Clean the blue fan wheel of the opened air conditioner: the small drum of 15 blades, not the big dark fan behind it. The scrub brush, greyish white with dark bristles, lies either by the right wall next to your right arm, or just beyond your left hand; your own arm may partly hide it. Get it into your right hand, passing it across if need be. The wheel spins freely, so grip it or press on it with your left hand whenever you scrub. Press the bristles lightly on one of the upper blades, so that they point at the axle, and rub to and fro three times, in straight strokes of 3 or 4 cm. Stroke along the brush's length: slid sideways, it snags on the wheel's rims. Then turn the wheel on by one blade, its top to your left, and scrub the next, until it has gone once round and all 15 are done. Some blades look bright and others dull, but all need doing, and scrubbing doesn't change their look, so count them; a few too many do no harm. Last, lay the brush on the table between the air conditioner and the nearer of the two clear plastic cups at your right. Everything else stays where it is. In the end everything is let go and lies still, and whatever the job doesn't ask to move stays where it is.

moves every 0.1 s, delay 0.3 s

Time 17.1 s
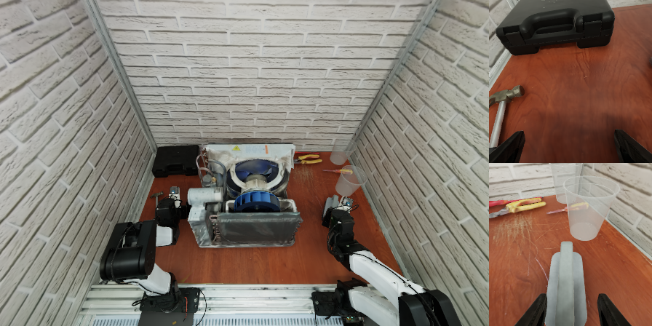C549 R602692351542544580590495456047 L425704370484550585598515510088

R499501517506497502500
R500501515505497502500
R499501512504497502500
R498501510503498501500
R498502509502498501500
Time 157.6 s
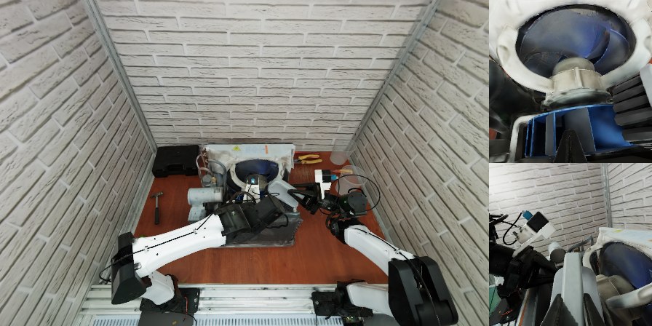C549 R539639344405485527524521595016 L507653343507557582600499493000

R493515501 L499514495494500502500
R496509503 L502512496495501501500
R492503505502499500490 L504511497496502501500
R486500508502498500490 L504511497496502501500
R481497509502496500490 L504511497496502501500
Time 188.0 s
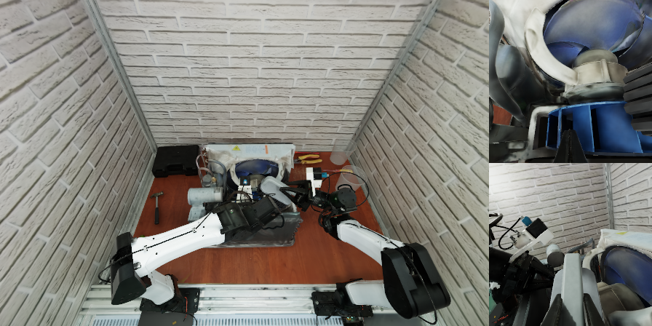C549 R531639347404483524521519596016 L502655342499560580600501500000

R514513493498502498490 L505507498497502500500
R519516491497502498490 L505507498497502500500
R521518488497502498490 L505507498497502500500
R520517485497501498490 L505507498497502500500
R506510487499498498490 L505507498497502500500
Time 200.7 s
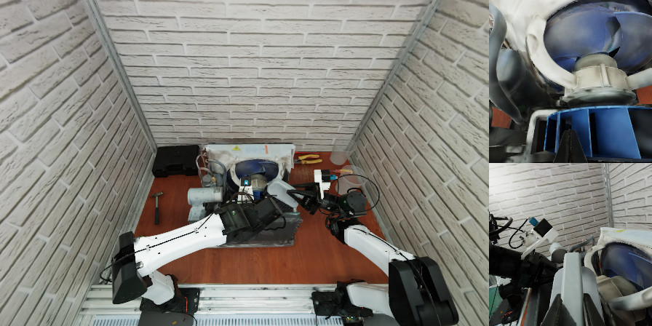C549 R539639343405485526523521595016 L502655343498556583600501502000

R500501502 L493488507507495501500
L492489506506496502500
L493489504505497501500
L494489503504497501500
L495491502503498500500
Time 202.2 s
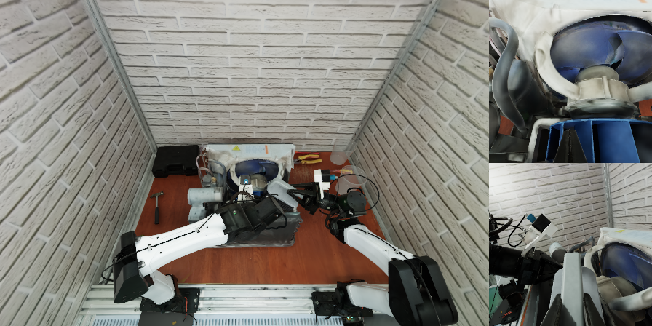C549 R538639343405485526523521595016 L501652345494551586600502506000

R514484504499502499490 L500487493501506500500
R528468507499504498490 L501475486502512500500
R539465509499506497490 L498469481502516500500
R541472505498507495490 L496471478502518500500
R536487503494506494490 L497479479501518501500
R536500504492507493490 L496489478499518504500
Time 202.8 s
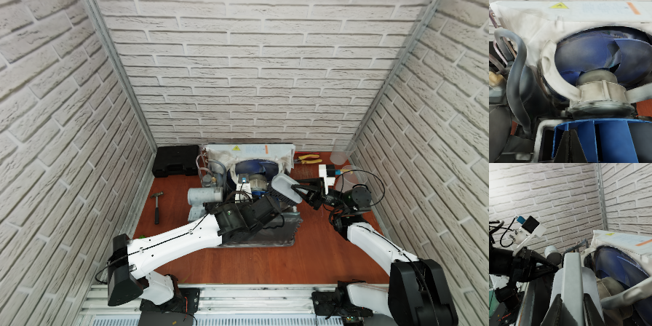C549 R546631348407485533530521593016 L499645343499548588600500501000

R538506503493508493490 L494496477498518505500
R538509502494509493490 L493499476497518505500
R536516503495509492490 L488503474497519506500
R533521504497510492490 L486505473496519506500
R529525505497509492490 L487509473496518506500
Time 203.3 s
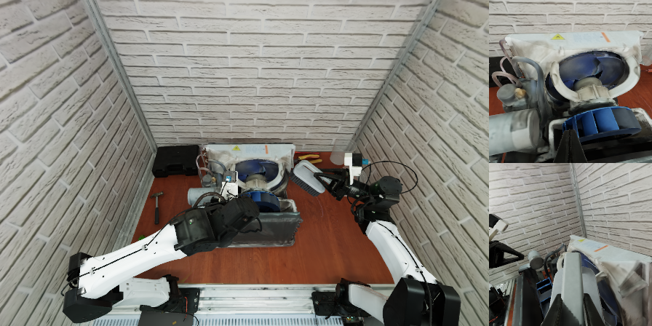C549 R564627352413494549546524585016 L492633335516544588599497484000

R527530507498510491490 L496512481496514506500
R526531511498511491490 L505516489496510507500
R525531514499511491490 L512519495496508507500
R525534517496512491490 L514518497496506506500
R524534519495513492490 L514517497496506505500
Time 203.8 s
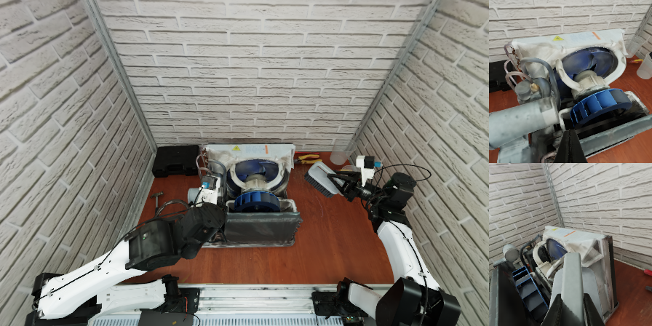C549 R577635356422504563562523575016 L483628327528543586595496470000

R522531519495512492490 L513516498497505504500
R519531522497512492490 L510512498498504503500
R516532525498512492490 L507507499499503501500
R513532526499512492490 L504499499
R509534526500511492490 L502497500
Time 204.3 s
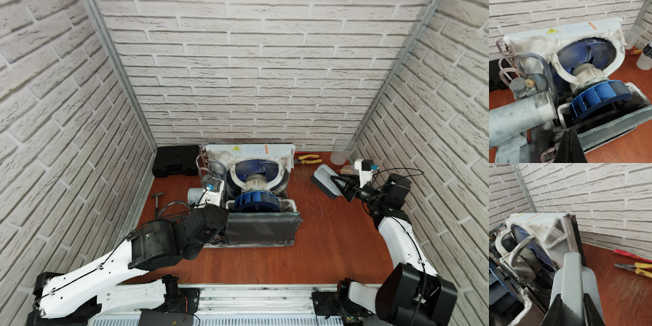C549 R587649365435516574576524561016 L485633327529549582594501466000

R504537525501510491490 L501496501
R502539525502509491490 L500497501
R501540523502509491490 L500498500
R500539521503509491490
R499537518504508492490
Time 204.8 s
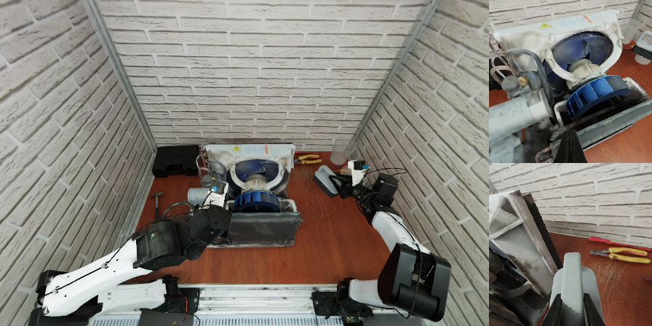C549 R592663375450526583586520546016 L487634326531549582593501465000

R497537515504507493490
R496537512505506494490
R494534510505505495490
R494520506506503496490
R495514503506501497490
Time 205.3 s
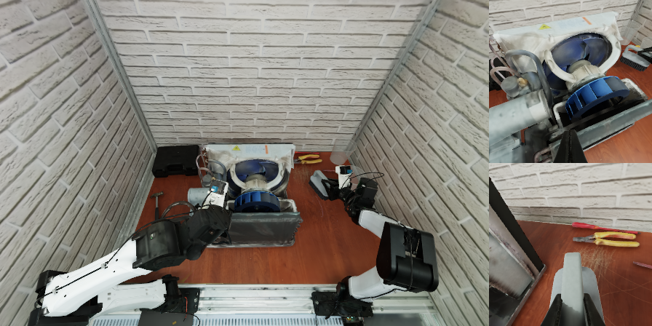C549 R592681382462533586592515535016 L487633326531548582593500464000

R496509501507500498490
R495512499506498499490
R493512497504498500490
R492509496504497500490
R492506496505497500490
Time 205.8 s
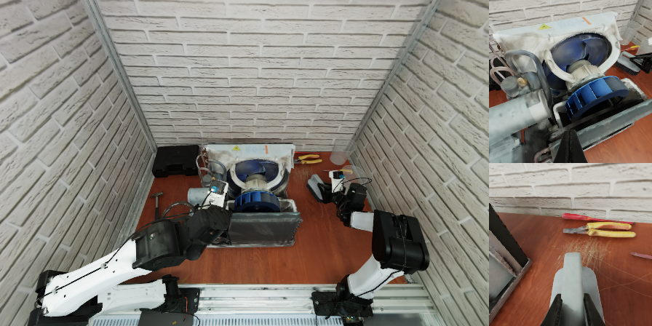C549 R592691385468533588595511531016 L487633326531548582593500464000

R492506496504497500490
R492508495503497500490
R491508495503497500490
R491508495503497500490
R491509495503497500490
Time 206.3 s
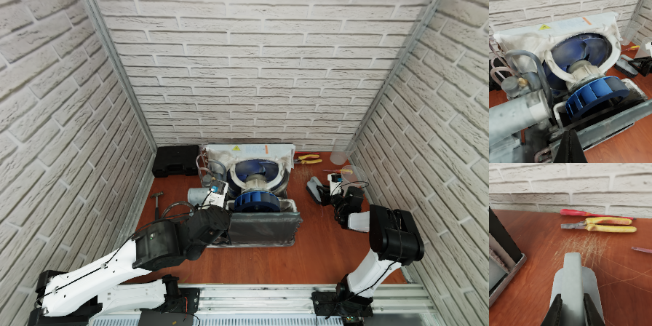C549 R593695385468533589595510530016 L487633326531548582593501465000

R491506495503496500490
R491505494502496501490
R491504493501496501490
R491504492500496501490
R491504492500496501490
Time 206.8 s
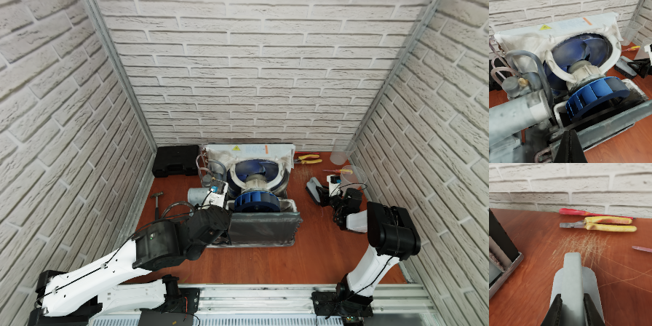C549 R593697386468531590595509531016 L487633326531548582594500465000

R491504492500496501490
R491504493500497501490
R492503495500497501490
R493503496
R496503498
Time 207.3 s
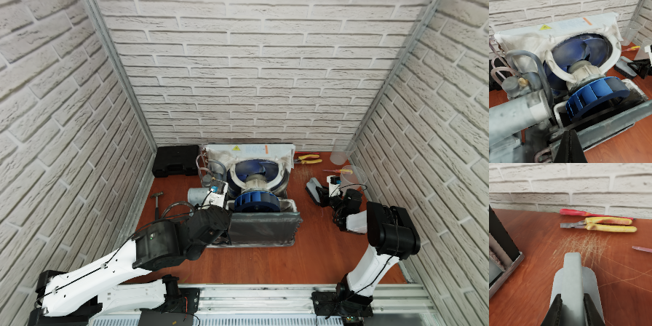C549 R592697385468530590595508531016 L487633326531548582594500465000

R498503499
R499503499
R500503499
R500502499
R500502500
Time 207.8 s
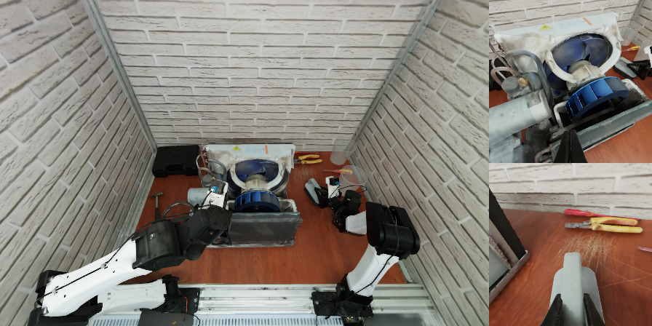C549 R591697384466529589594508533016 L487633326531548582594500465000

R500502500
R500502500
R500502500
R500502500
R500502500
R500502500
R500503500
R500504499
R500504500499500500537
R500504499499500500537
R501503500499500500529
R502497501
R502494501
R502494501
R502494501
